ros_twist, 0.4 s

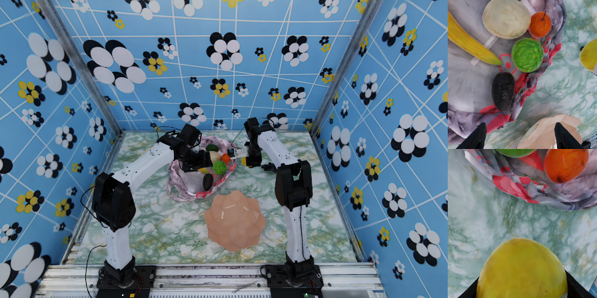R 466 -178 99, 20 5 -98, 98 3 20, 66. L 390 38 152, 22 -40 -89, 0 -91 41, 72. Camera -116 -48 888, 64 0 -77, 0 -100 0

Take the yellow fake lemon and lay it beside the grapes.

right_twist: {linear: {x: -0.001, y: 0.008, z: -0.067}, angular: {x: 0.02, y: 0.00, z: 0.00}}
right_gripper: {position: 0.026}
left_twist: {linear: {x: -0.002, y: -0.009, z: -0.021}, angular: {x: 0.24, y: 0.14, z: 0.09}}
left_gripper: {position: 0.071}
